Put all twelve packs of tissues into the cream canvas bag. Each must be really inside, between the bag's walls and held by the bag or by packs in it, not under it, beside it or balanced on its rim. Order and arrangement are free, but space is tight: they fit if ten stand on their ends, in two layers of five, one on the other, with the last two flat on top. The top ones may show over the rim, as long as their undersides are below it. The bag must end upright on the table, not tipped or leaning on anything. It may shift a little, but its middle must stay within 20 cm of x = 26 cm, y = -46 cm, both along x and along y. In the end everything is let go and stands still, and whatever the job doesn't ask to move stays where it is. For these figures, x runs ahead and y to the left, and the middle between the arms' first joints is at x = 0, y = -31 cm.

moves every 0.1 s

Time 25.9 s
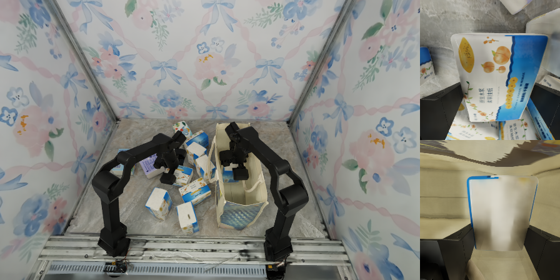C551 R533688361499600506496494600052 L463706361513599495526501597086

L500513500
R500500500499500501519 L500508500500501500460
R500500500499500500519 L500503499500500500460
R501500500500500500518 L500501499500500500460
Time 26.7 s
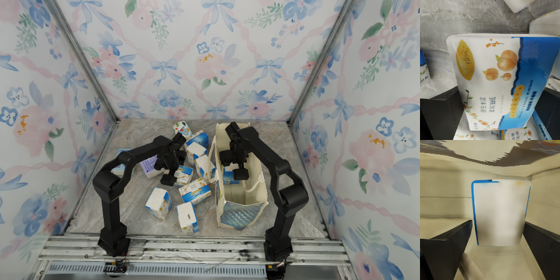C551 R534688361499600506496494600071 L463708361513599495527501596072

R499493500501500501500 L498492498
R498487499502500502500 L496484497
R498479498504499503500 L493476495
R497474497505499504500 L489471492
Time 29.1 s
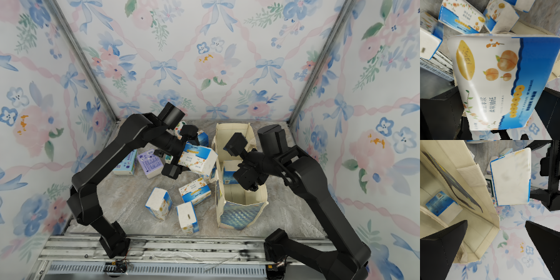C551 R520628336444561556439424522085 L491639339559580507536466587072

R498486486514487501500 L518486495504502494490
R498486486515487501500 L518486495504502494490
R498487486515488500500 L517488495504502495490
R498488487514489500500 L516488495504502496490
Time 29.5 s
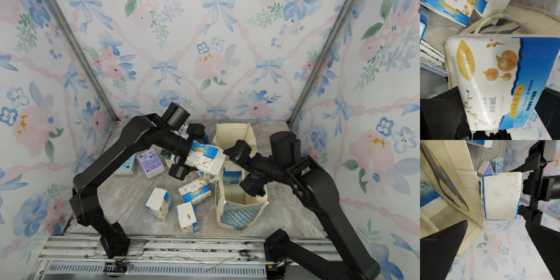C551 R520622331433549557439421496085 L498634337565576510536459584072

R499493492508493500500 L511492497503501497490
R500497496504497500500 L506494498
R500498497502499500500 L504497499
R500499498502499500500 L504496499501501498490
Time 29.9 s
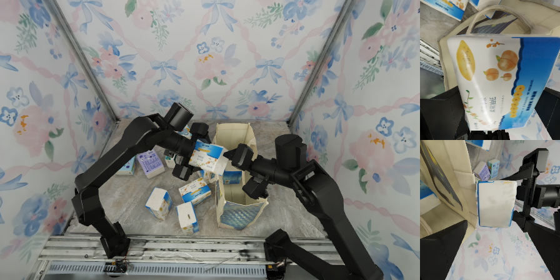C551 R519621329430545556440421488085 L501632337566574511535456583072

R500498498503498500500 L504497499
R500499499502498500500 L504497499
R500498498502498500500 L503495498501500499490
R500498498502499500500 L503496498502501498490
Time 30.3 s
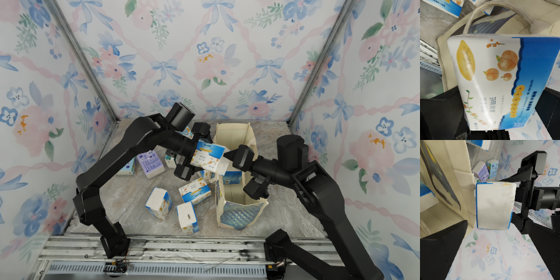C551 R519620328429543556440422484085 L502632336568573511535455582072

R500499498502499500500 L504497499
R500498499502499500500 L504496499
L502497499
hold
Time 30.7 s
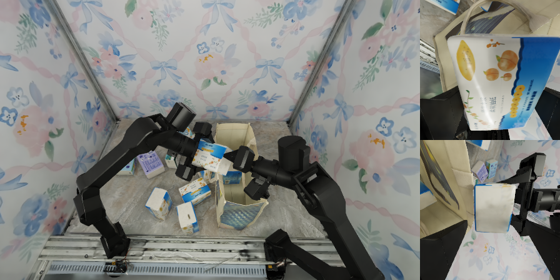C551 R519619328428542556440422482085 L504631336569572511535454581072

hold
hold
R496503504
R493505508
R491506510
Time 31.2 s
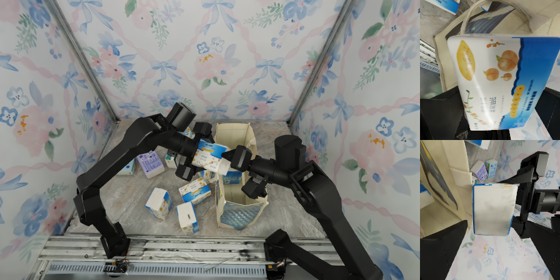C551 R517620330428542555440422481085 L504631336569572511535454581072

R491506510
R490506511
R490507510
R491507510
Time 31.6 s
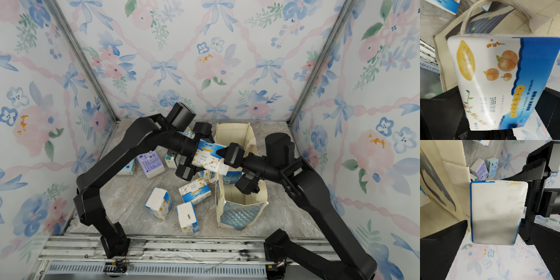C551 R514623334428542555440422481085 L503631336569572511535454581072

R493506508
R497502505500500501460
R499500502500500501460
R501501500500500500460
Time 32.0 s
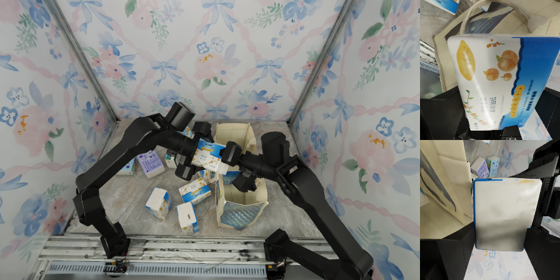C551 R513625336429542556440422482053 L503630336569572511535454581072

R499499499500499500460
R499499500500500500460
R499499500500500501460
R499499499
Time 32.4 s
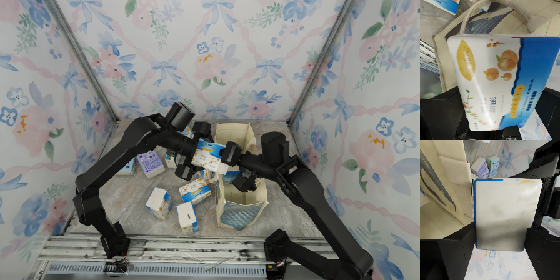C551 R513625336429542556440422482052 L503630336569572512535454581072

L500501500500500500515
L500501500500500500515
L500501500500500500514
hold
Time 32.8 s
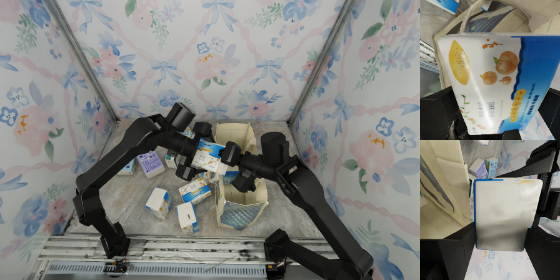C551 R512624335428542555441422482052 L504630336569572511535454581086

hold
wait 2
L496495499
L491491499
L489489498
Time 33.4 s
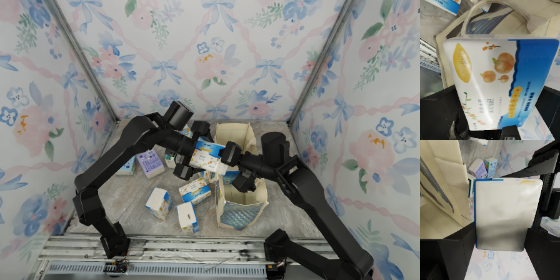C551 R512624335427541555441421481051 L502629336569572511535454582085

L489489498
L489488498
L492491499
R503494500497505501490 L488491498501501501500
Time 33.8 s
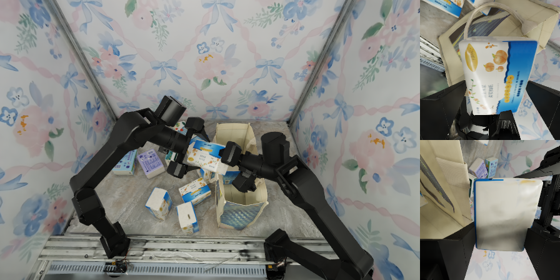C551 R512624335428542556441421483051 L498624335569572511535454581085

R506487499494509503490 L483489497502501502500
R508485498492512504490 L482490496503502502500
R509487499492512504490 L486495497503502502500
R507491499494509502490 L490498498503502502500
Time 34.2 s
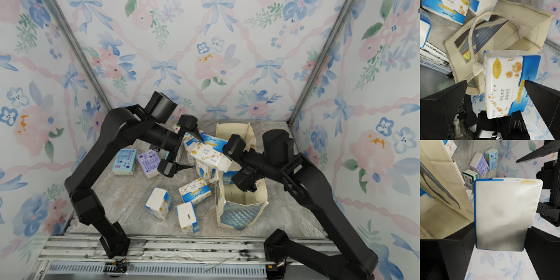C551 R516619335436545562443418500051 L492622334567573512538452579085

R509492500493510502490 L490500497503502502500
R511493499492512502490 L489501497504503503500
R509494500494510502490 L492502498503502503500
R509496500494511502490 L492503499504502503500
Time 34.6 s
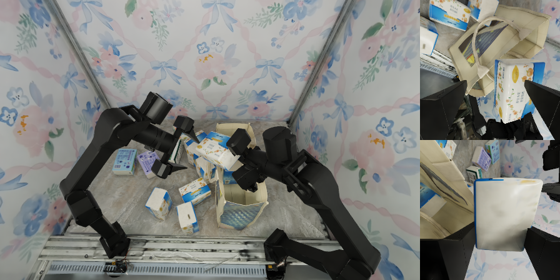C551 R519616335444549567445418515051 L488622333565575513543450575085

R512497500492513502490 L490504498505503504500
R510497499494510501490 L493503498504503503500
R510500500493510501490 L493504498504503503500
R512502500491512501490 L491506498504503504500
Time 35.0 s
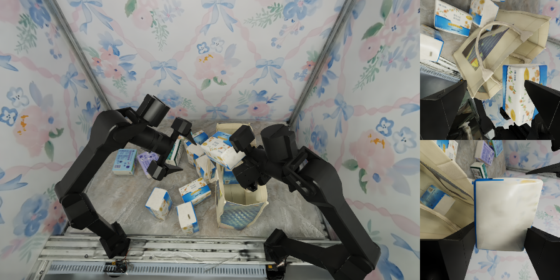C551 R523616334454555570450419531051 L485623332562577514548448570085

R509501500494509501490 L494505499503502503500
R508503500494509500490 L494505499504503503500
R510506500492511500490 L491508498506504505500
R509505501493509500490 L493506498505503504500
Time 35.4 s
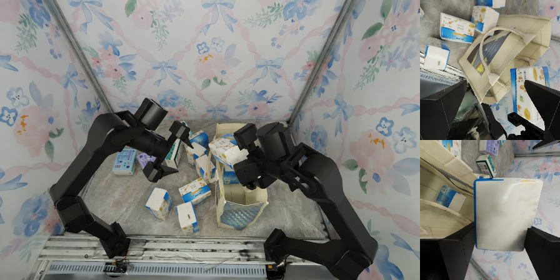C551 R527617335465562570456423546051 L482626331559579516555446564085

R507507501494508500490 L493507499504503504500
R506510500493509500490 L493508498504504504500
R507513500491511500490 L491509498505504505500
R507513500491509500490 L491510498506504505500
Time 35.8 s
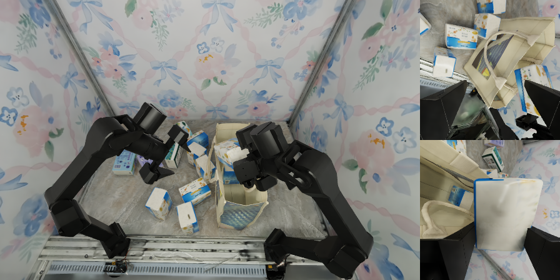C551 R530621335473569568461428558051 L479629331556581517560446559085

R504514500492508500490 L491511498506505505500
R503514500492508500490 L492512498506506506500
R502513500494506500490 L493510498505504505500
R503513501494505500490 L493509498505504504500
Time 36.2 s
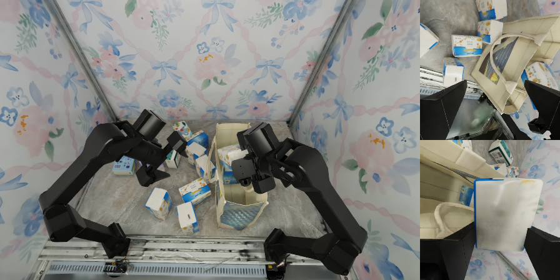C551 R532627335481576562468435569051 L475633330550584520569447549085

R502514501494505500490 L493510498505504504500
R502515500493506500490 L493511498505505505500
R501514500493506499490 L493510498505504505500
R501514500493505499490 L493510499505504505500
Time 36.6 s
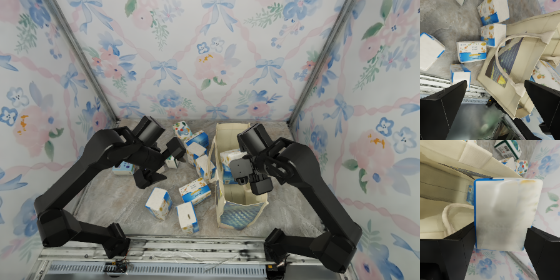C551 R533631335486581557473441576051 L473637329547585522574448542085

R501515500493504500490 L493511499505504505500
R501516501493505500490 L493512498504505505500
R501516501493505500490 L493511498504505505500
R500509500496503500490 L496507499503503503500
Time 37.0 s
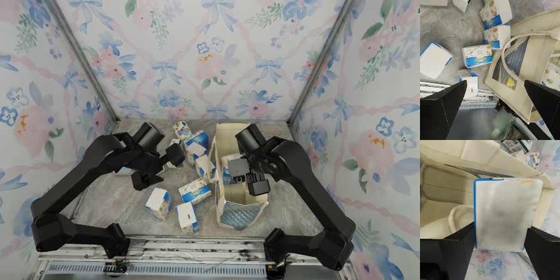C551 R534638335490586550479449584051 L470642328543587525581451533085

R500509500496502500490 L496506499503502502500
R500512500495503500490 L495507499503502503500
R501516501493504499490 L494510499504504505500
R500516501493504499490 L494510499504504505500
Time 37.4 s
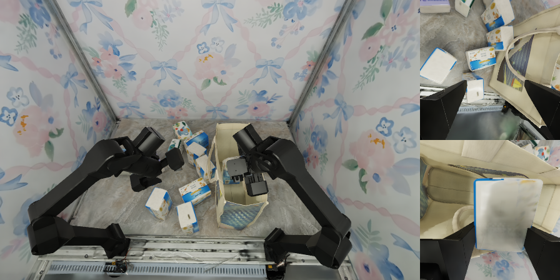C551 R534643335493590544483456588051 L468645327540588527584454528085

R500513500494504500490 L495508499504503504500
R501513500494503500490 L495508499503503503500
R501515500494503500490 L494509499503504504500
R501517501493503499490 L494510499504504504500
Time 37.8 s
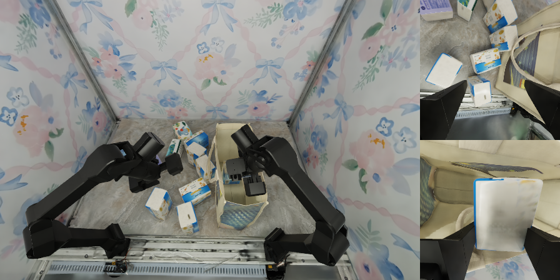C551 R535648335496593537487463592051 L466648327536589529588457521085

R500516501493503499490 L495510499504504504500
R500513501494503500490 L495508499503503504500
R500513501494503500490 L495509499503504505500
R500515501493502500490 L494510499504504505500
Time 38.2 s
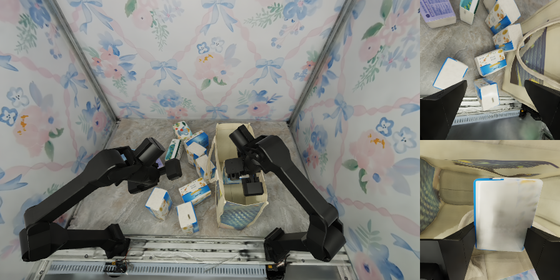C551 R535654336498596529491471595051 L464652326533589531591462514085

R500516501492502500490 L493512499504504505500
R500515501492502500490 L494512499504504505500
R500513501494502500490 L495510499504504504500
R500513502494502500490 L495509499504504504500
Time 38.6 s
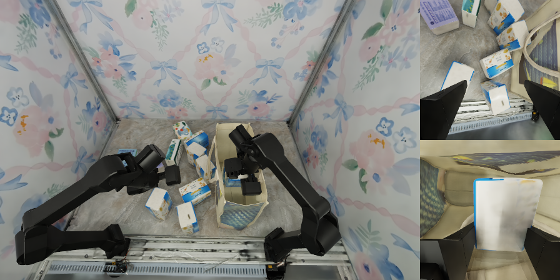C551 R535659336499598520494480598051 L461657326529589534594467507085

R500514502494501500490 L495509499503504504500
R500515503493501500490 L494510499503504504500
R500515503493501500490 L494510499503504504500
R500515503492501500490 L494510499504504504500
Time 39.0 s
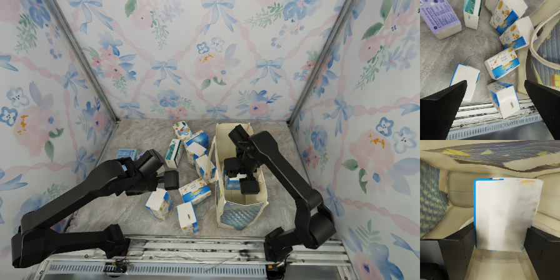C551 R536665338499599510497490599051 L459660325526589536596472500085

R499511502494500500490 L496507499503503504500
R499510503496500501490 L497506499502502503500
R498512504496500501490 L497506499502502502500
R498514506495500501490 L496508499502503503500
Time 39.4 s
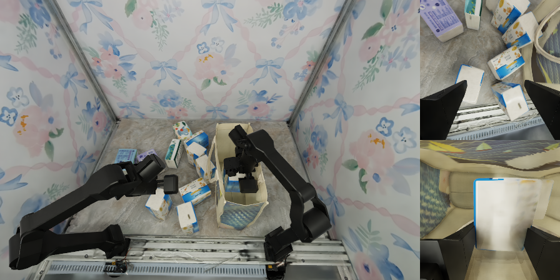C551 R536669339498600505497495600051 L458663325524589538597475496085

R499514506495500500490 L496507500502503503500
R499513506495500500490 L496506500502503503500
R498513506495500501490 L496507499502502503500
R498514506495499501490 L496507499503502503500
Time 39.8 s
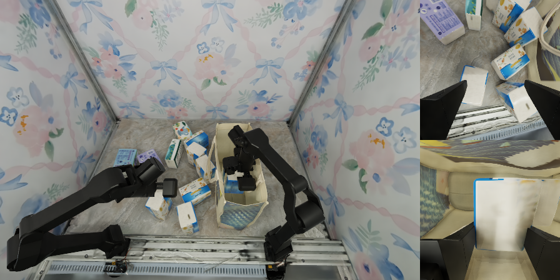C551 R535675341498600497497503600051 L456666324522589540598480491085

R498512506496499501490 L496507500502502503500
R499510509 L496506500502503503500
R498507512 L497506499502503503500
R498507514501500500490 L497506499502502503500
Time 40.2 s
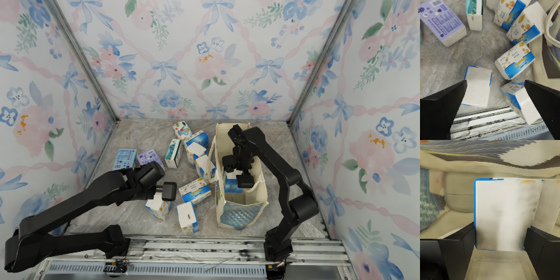C551 R535679345497600494497506600051 L455668324520589541598484487085

R498507513 L496507499502502503500
R499506513502500500490 L496507500502503503500
R499505513 L497506499502503503500
R499506512 L497505499502502503500
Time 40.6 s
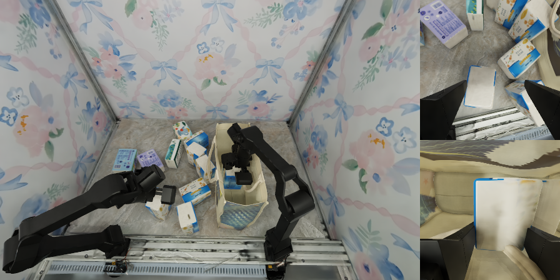C551 R534681350497600496497504600051 L453671324518589543598488483085

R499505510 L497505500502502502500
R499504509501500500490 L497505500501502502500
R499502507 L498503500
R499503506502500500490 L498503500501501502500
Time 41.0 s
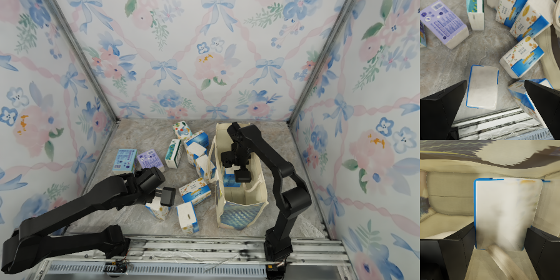C551 R534683353497600497497503600051 L452672324517588544598491481085

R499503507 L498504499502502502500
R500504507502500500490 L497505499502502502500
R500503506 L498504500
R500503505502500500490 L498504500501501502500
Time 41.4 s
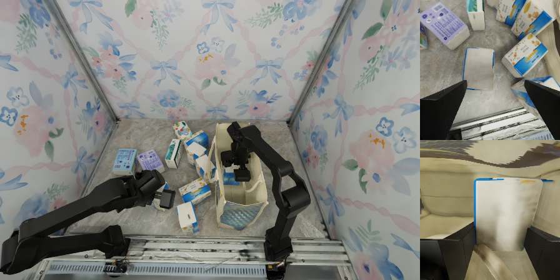C551 R534685356497600499497501600051 L451674323516588545597494478085

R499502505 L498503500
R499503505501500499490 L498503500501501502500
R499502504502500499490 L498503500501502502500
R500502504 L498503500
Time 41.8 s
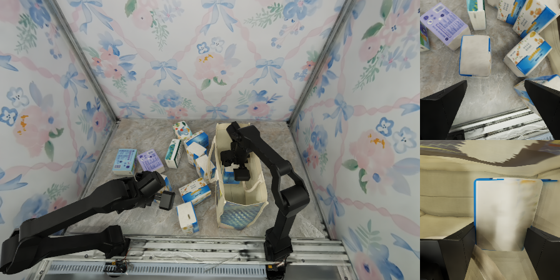C551 R534686358498600502497498600051 L450676323514588546597497476085

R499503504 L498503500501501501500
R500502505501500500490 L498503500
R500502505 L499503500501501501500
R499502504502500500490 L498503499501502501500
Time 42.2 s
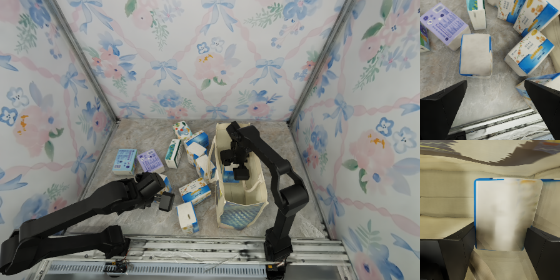C551 R534687359498600503497497600051 L450677323514587546597498475085

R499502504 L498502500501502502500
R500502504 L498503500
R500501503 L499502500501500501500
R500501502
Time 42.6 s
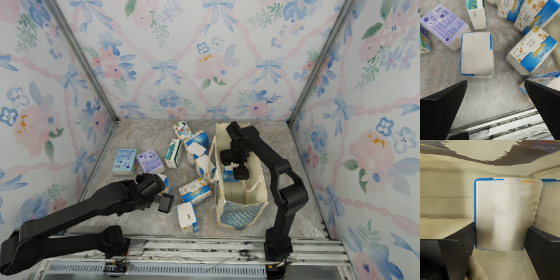C551 R534687360498600504497496600051 L449678323513587547596500473085

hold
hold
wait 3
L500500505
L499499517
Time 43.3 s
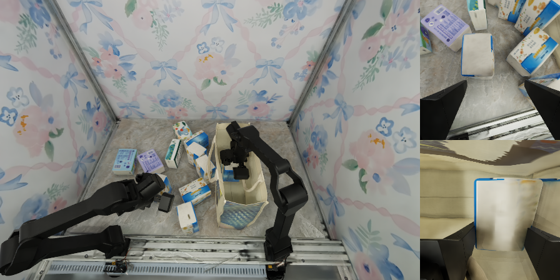C551 R534687361498600504497496600051 L449678324513587547596500474085

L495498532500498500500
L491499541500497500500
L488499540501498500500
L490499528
